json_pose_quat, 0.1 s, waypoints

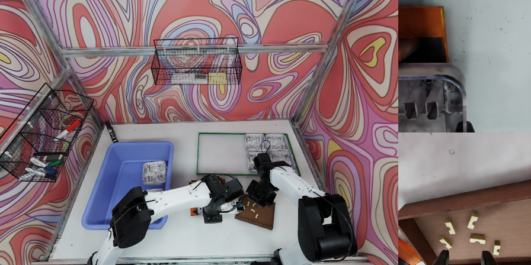R 240 -254 52, -2 13 -99, -59 -80 -9, 27. L 193 -72 57, 8 3 -100, -100 -5 -9, 2. Camera -100 -44 873, 66 1 -75, -1 -100 -3
{"right": {"position": [0.240, -0.254, 0.052], "rotation": [0.059, -0.949, 0.308, 0.032], "gripper": 0.027}, "left": {"position": [0.193, -0.072, 0.057], "rotation": [0.041, -0.725, 0.688, -0.019], "gripper": 0.002}}

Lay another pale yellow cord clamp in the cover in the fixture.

{"right": {"position": [0.228, -0.256, 0.023], "rotation": [0.036, -0.944, 0.314, 0.091], "gripper": 0.028}, "left": {"position": [0.199, -0.086, 0.060], "rotation": [0.004, -0.723, 0.689, -0.049], "gripper": 0.000}}
